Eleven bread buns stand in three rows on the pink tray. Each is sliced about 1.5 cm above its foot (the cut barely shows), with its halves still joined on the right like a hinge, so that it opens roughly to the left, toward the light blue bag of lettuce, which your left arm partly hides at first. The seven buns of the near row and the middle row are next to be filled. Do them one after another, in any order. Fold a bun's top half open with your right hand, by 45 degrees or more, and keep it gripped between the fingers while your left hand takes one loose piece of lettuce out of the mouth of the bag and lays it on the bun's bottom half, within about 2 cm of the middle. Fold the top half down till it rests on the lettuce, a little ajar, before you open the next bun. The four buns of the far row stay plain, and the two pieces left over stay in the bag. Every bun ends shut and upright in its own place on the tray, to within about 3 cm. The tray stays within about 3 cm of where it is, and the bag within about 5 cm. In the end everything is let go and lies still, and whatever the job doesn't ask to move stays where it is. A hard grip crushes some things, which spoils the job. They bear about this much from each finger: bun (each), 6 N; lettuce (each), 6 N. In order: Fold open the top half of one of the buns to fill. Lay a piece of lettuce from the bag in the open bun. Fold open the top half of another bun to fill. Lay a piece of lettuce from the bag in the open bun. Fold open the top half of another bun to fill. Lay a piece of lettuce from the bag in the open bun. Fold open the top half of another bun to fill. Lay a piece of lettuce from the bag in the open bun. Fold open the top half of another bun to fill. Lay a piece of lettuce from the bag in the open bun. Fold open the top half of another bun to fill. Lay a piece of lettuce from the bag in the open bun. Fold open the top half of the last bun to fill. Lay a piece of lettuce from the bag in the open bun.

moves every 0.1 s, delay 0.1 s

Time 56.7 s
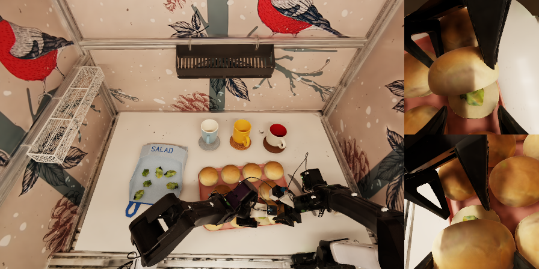C553 R564713319428569499519521596070 L553713320562577512489523403061

R502504503498504475500 L463466494499501504500
R503505504498504473500 L457475497498501506500
R504505503499505473500 L452485498497501508500
R504505503499505472500 L448493500496501509500
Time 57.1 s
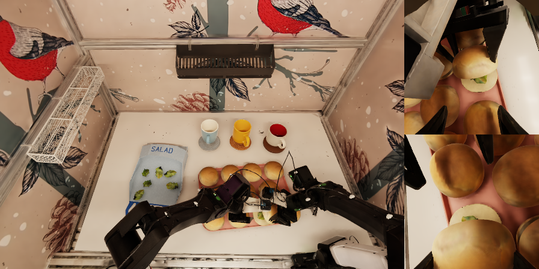C553 R562713318445583498521516597070 L544702321560578514491525404061

R505506503499505472500 L447497499495501509500
R505506504499505472500 L446499497495501509500
R506506504500505472500 L447498495495502508500
R505506505501505473500 L447498494495503508500
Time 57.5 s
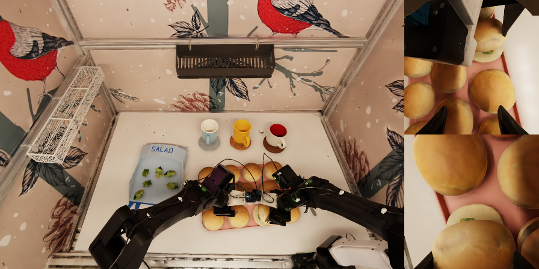C553 R560715318467594498523511597070 L529701326553584515493522403061

R504506505501504473500 L448498494495503508500
R503507505501503476500 L448499494495503508500
R501507505501502479500 L449499493495503508500
R501506505502501485500 L450498493495504508500
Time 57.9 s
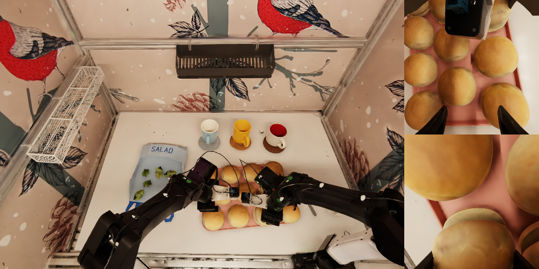C553 R559717318491599497525506597070 L514700329545588514495519402061

R501505504502501489500 L452497494495504507500
R502503504502501492500 L453495495496504507500
R501502504501501494500 L454492497497504506500
R501501505501501495500 L454490498498504506500
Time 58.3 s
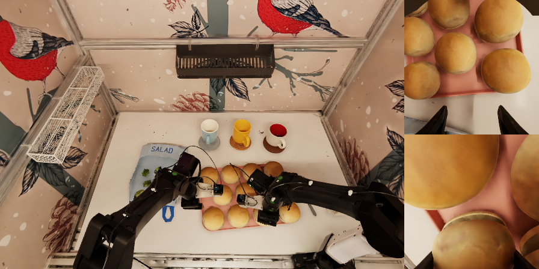C553 R559718318499600497525503597070 L498702331537592511495514401061

R501501504501501496500 L453491499497503507500
R501501504501500496500 L453492498497503507500
R501501504501500496500 L453493498497503508500
R501501504501500497524 L453496497496503508500
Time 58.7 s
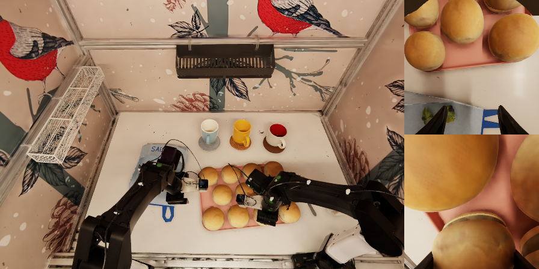C553 R558718318501600496526503597070 L484700335531594512497513401061

R501501503502500497524 L453498496495503508500
R501500502501500499514 L453501496494503508500
L453501496493503509500
R501498498499500500500 L454501496493503509500
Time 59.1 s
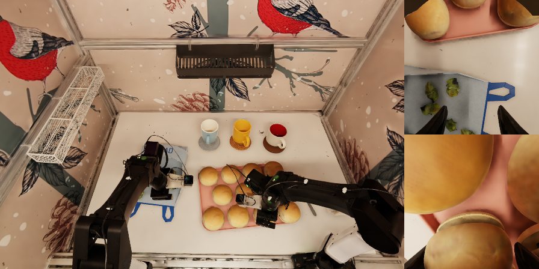C553 R559719319504600498526501597093 L469699338523597511498512401061

R503497496498500499500 L454500496494503508500
R506484494497500497500 L454501495494503508500
R509472492496500496500 L454501494493503508500
R503462497498499498500 L455502495493503507500
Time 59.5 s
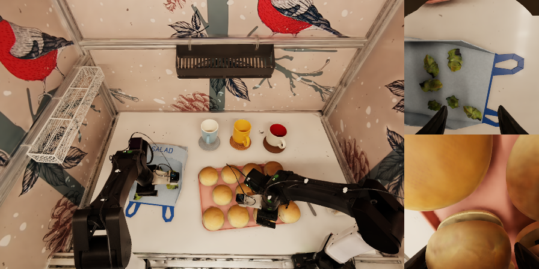C553 R559717319506600497526501597093 L454700342514599510500510400061

R498457502501498500500 L456502495493502507500
R499468500 L470502492494503505500
R494480508 L471504492493503505500
R489490515498497497500 L468506493493502505500
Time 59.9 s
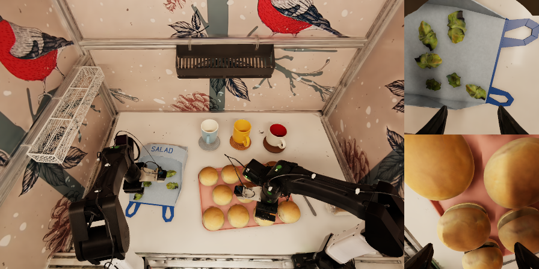C553 R556706322504600500526499597093 L441701344506600508500508400061

R483497523498497497500 L471517493493501506500
R482503526498496497500 L480527491493500506500
R493504514497496497500 L492522490495502504500
R495503513498496497500 L497523489495502502500
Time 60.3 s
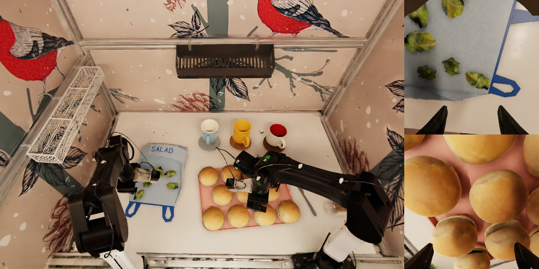C553 R549705330506600500524499597093 L433706345499600504502504400061

R495502512498496497500 L499521490496502501500
R496502510498497497500 L501518490496502500500
R497503510498497497500 L502516488496502499500
R499503508498497497500 L502513489496502499500
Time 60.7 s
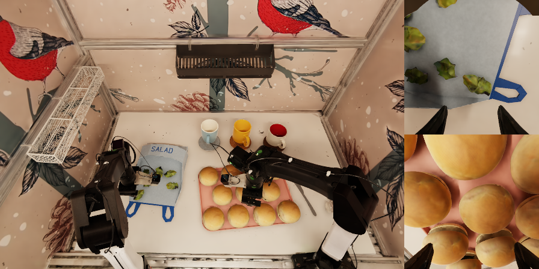C553 R546705334507600500522498598093 L432712345497600504502504400061

R499502507498497497500 L503511488496502498500
R499503506498497497500 L503509488496502498500
R500502505498497497500 L503507487495502498500
R500502505498497497500 L503506487495502498500
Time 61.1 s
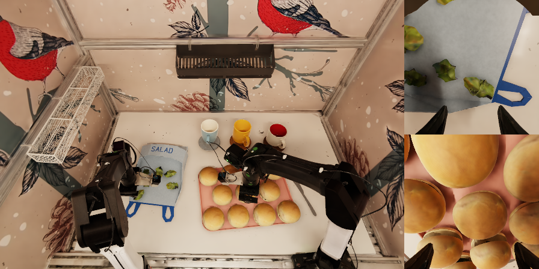C553 R544706337509600501520498598093 L432714346496600505501505400061

R502502503498497497500 L503505486495502498500
R502502503497497497500 L503504486495502498500
R502503503497497497500 L504503487495501498500
R501503503497497497500 L503501490496501498500
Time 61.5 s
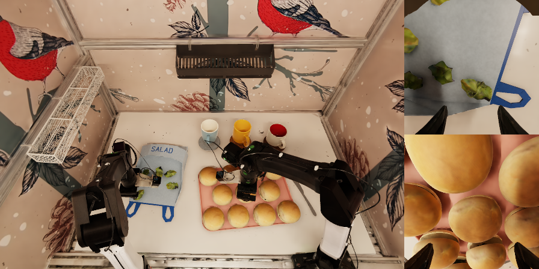C553 R543706339510599501519497598093 L432715345497600503500503400061

R504502501498497497500 L503501493
R505502499498498497500 L502501495
R506501498498498498500 L502500497
R505501497497498498500
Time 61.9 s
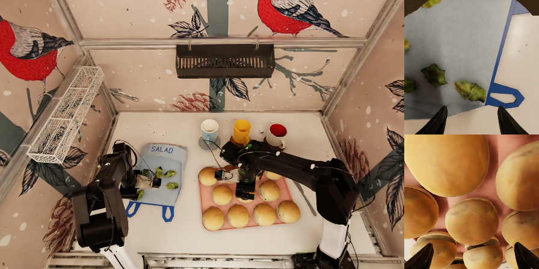C553 R542706341511599501518497598093 L432715343497600501499501400061

R505501497497498498500
R504501497497498498500
R504501498
R503501499
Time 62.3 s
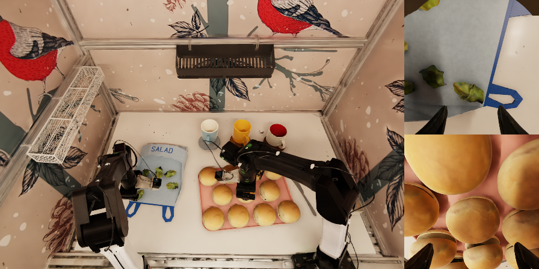C553 R543706340512599500517498599093 L433715342498600500499500400061

hold
hold
hold
hold
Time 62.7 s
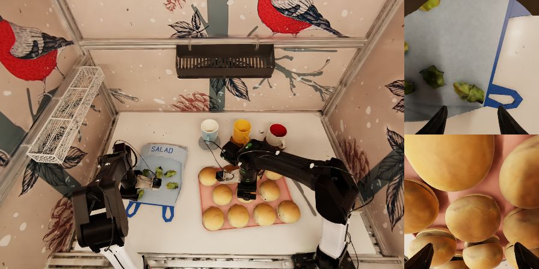C553 R544707340514599499516499599093 L433715342498600500499500400061

R499510501500502501500 L499501502
R500520503500503501500 L499502503
R500529502501504501500 L499504504
R500534501500505500500 L498506504
R498530500501505501500 L498508505
R496524502502505502500 L498508505
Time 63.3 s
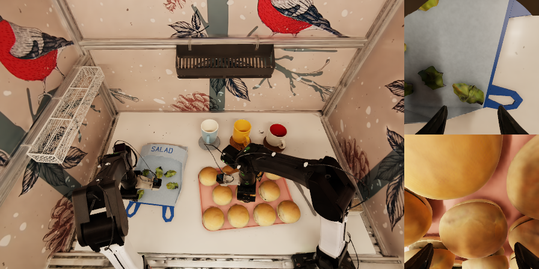C553 R544714340515599498517500598093 L433716342498600499499499400062

R497515502502504502500 L498509505
R497509502502503502500 L498509505
R498506501501503502500 L498510504
R500506499 L498510503
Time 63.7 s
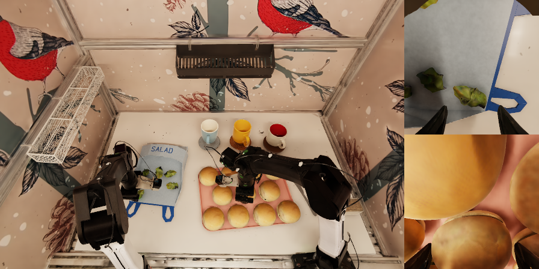C553 R544717341514599499519499598093 L433717343498600500499500400062

R501505498 L499509503
R501505498 L499509503
R500503498 L498508503
L499508503
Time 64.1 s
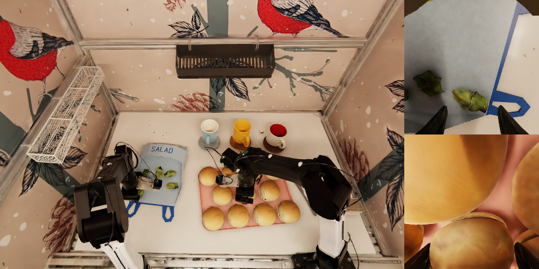C553 R544719341514599499520499598093 L433719343498600500499500400062

R499501500500501500476 L499508503
R500499500500500500476 L498508503
R500499500500500500486 L499507503
L499507503
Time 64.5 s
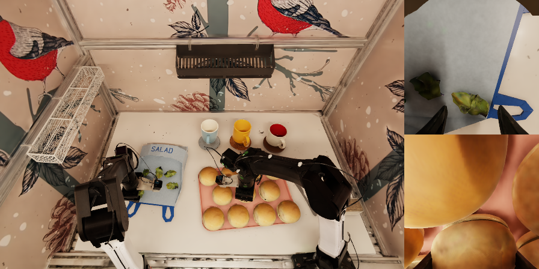C553 R544719341513599498522499598071 L433721343498600500499500400062

R500497500 L499506503
R500495500 L499506502
R497490501500498504500 L499506502
R493486501500498508500 L499505502
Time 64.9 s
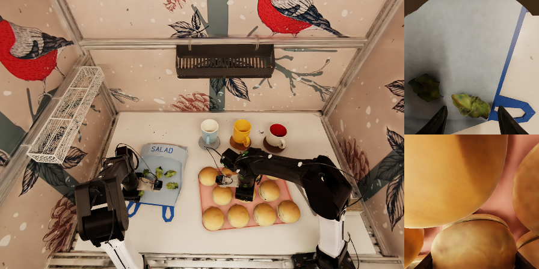C553 R544719341513599498522499598070 L433722343498600500499500400062

R491482501500497514500 L499506502
R490477502500497519500 L499506502
R491476502501496524500 L499506502
R492477503501496527500 L499506502
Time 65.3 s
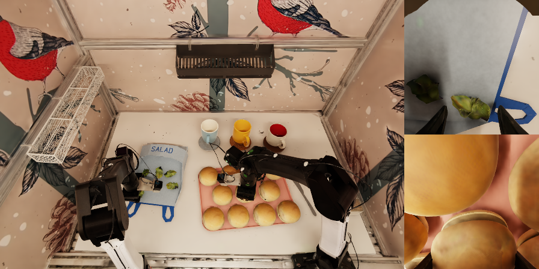C553 R543717341503600496523503597070 L433722343498600500499500400062

R493480502502496528500 L499505502
R492481503502495529500 L499505502
R490481503503495530500 L499505502
R489480504503494530500 L499505502
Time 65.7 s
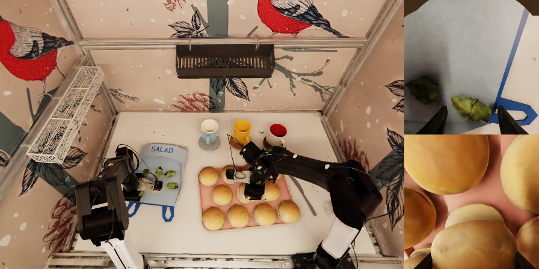C553 R546714340481598494523511597070 L433723343498600500499500400062

R489479504504494531500 L499504501501500501475
R489478504504494531500 L499502501501500501475
R489478505505494532500 L499501500500500501487
R489477506506494532500
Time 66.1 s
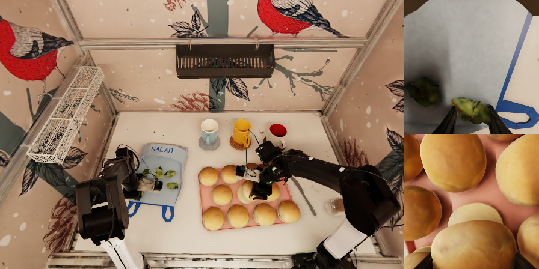C553 R548713340458590493521517596070 L433723344498600500499500400038

R491480505506495532500
R492482505507495531500
R494486505507496528500 L499498500
R495488504506496525500 L499495500
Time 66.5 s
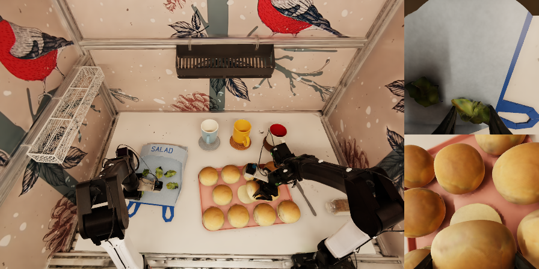C553 R550713340437578493518523596070 L433723344498600500499500400038

R494490504506497519500 L499483500501500500500
R494493503505497515500 L499472500
R493494502504496510500 L501458500501500497500
R494494501503496508500 L502446503503501495500
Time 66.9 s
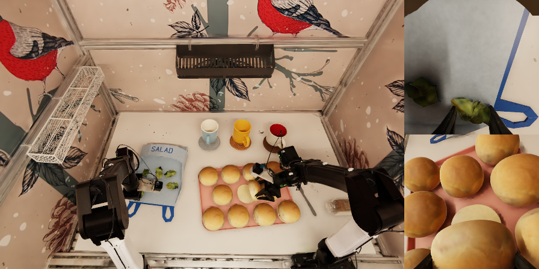C553 R551712340427568495515524596070 L433722343498600499499499400038

R494494501503497506500 L514445503505501493500
R494494501503497505500 L526452497504502492500
R494494501503497505500 L538464493502502491500
R495494501503497505500 L545470494502502490500
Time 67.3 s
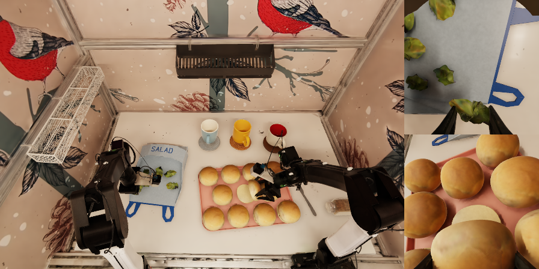C553 R550712341425566495514523596070 L436710344503600503498503400038

R495495500502498504500 L547474497503501490500
R497496500502498503500 L547477497503499490500
R498498500 L547480495503498490500
L548483494502498490500
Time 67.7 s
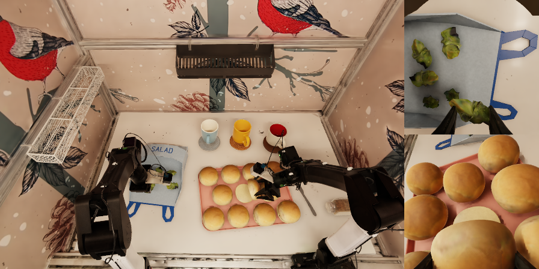C553 R549711341423564495511522597070 L450706344511599505494506400038

L547485495503498490500
L547485497504498490500
L547486499504498489500
L547485501505498489500
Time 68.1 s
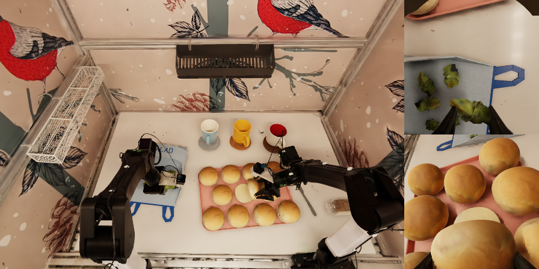C553 R549711341423563495510521597070 L464705341519598504492506401038

L547486502505497489500
L547486502505497489500
L548486502506498489500
L548485503506498489500
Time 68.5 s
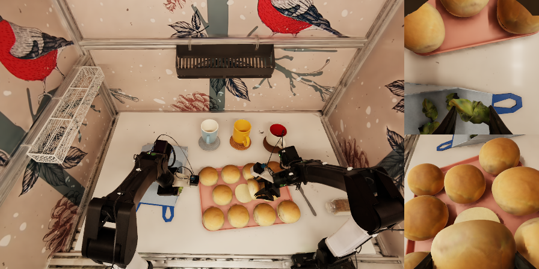C553 R549711341423563495510521597070 L478705340527596505491508401038

L548485504506498489500
L548485505506497488500
L548485505506497488500
L548486504505498488500
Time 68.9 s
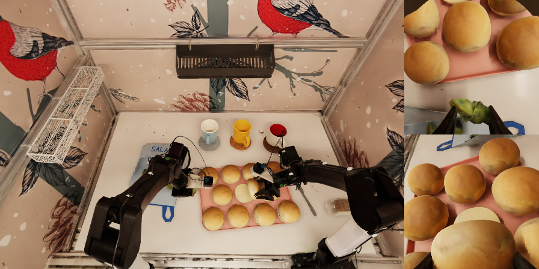C553 R549711341423563495510521597070 L492705339534594508490511401038

L548486505505498488500
L549487506505498488500
L548490506504498488500
L549493506504499488500
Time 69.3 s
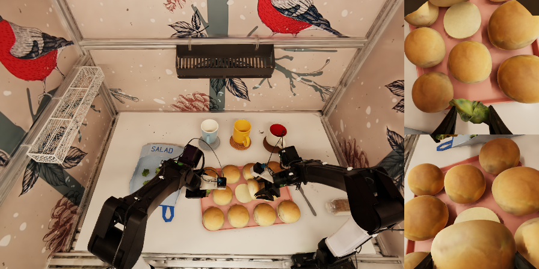C553 R549711341423563495510521597070 L506703338542590510490516402038

L545494506503499488500
L543493506504499488500
L538492507504499488500
L534492507504499488500
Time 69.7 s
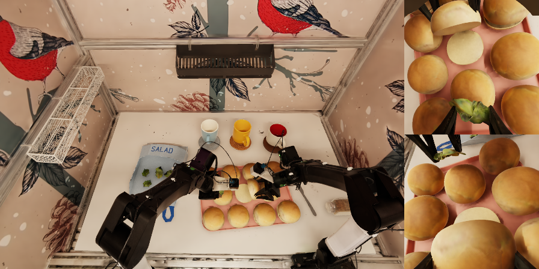C553 R549711341423563495510521597070 L519704338549587511490518402038

L525492507503499490500
L522492507503499490500
L521493507503500490500
L519493506503501491500
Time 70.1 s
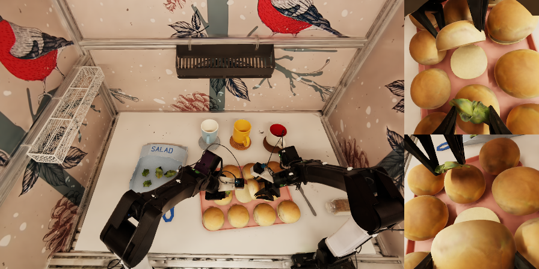C553 R549711341423563495510521597070 L525705339554583513492521402038

L519494506503501491500
L518493506503501491500
L518493506503501491500
L517493505503501492500
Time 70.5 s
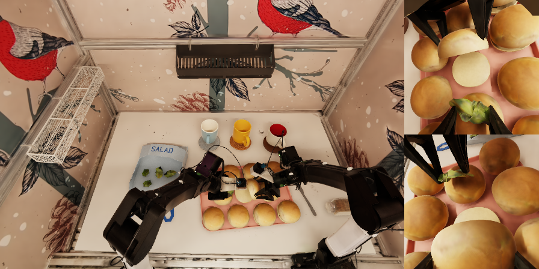C553 R549711341423563495510521597070 L528706340558580514493522403038

L517492505502501494500
L515492505502501495500
L513491505502500496500
L511488506502500495500
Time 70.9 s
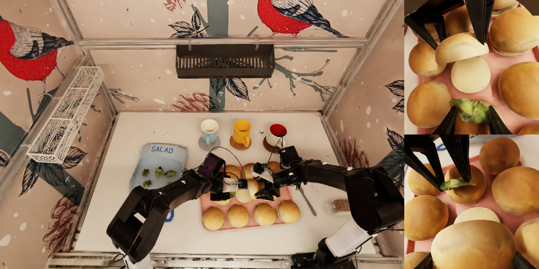C553 R549711341423563495510521597070 L530708339560579513492522403038

L510486506503500495500
L510486506503500495500
L509486506503500495500
L508487505502500496500
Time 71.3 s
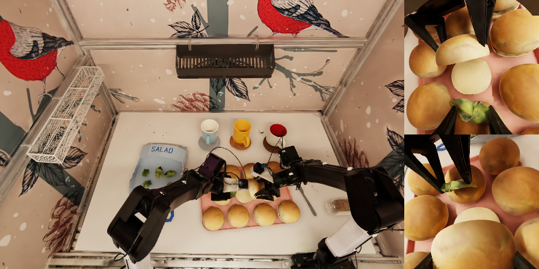C553 R549711341423563495510521597070 L531707340561578514493523403038

L507489505502500497500
L505490504502500498500
L503494502
L500497501
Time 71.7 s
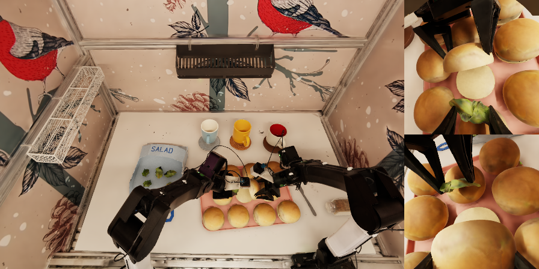C553 R549711341423563495510521597070 L533705341563576515494524403038

L500498500
L500498500
L500498500
L500498500
L500498500
L499498500
L499498501
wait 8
L506506503
L512511505501500499500
L516518507
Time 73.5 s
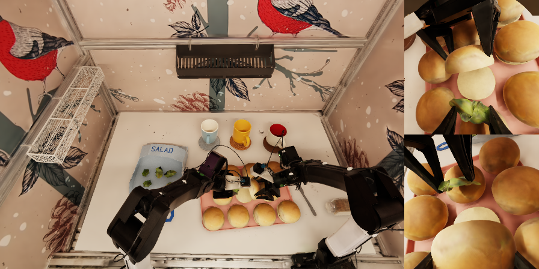C553 R549711341423564495511521597070 L533704341564576516494525403038

L519528506
L518533505
L518533506
L515527506
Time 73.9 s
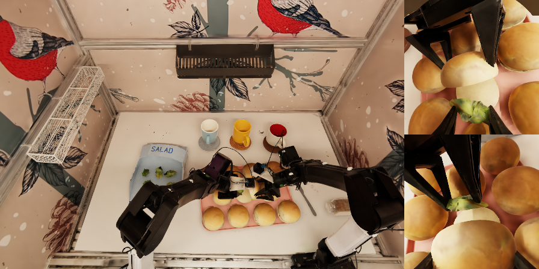C553 R549711341423564495511521597070 L538709342564575515492525404038

L512523506500498501500
L507518505
L504514504
L503513503499499502525
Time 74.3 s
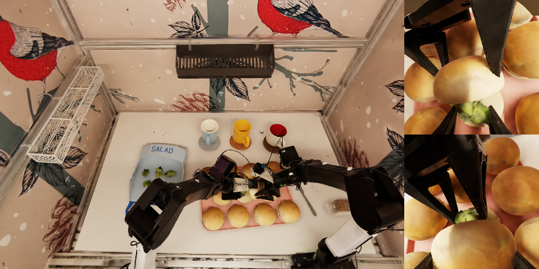C553 R549711341423564495511521597070 L542712343564575515493525404038

L502513502499499502525
L501514501499499502513
L499517499498499503500
L499515498498499502500
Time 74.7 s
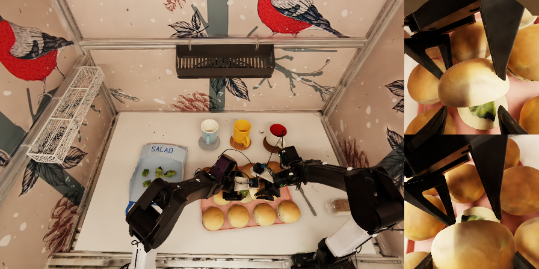C553 R549711341423564495511521597070 L542713344565575516493526404062

L499510499
L497502499
L494499497499500501500
L488494494
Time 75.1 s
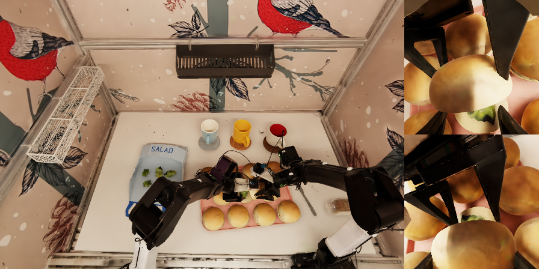C553 R549711341423564495511521597070 L543715344564576515494525403062

L483488492
R502503499499502496500 L474481488498501503500
R505507498497503491500 L469471487498502503500
R505508498498503485500 L465464492500502504485
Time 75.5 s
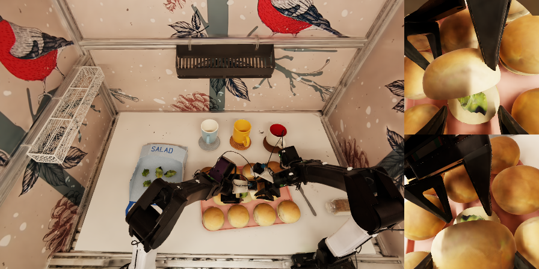C553 R550712341424565495512522597070 L539714341562577514493523403062

R504506499499503481500 L463464493500503505485
R502503501500502477500 L459474495498503507492
R502501501501502475500 L456480500498503507500
R503500501501502473500 L454484505498503507500
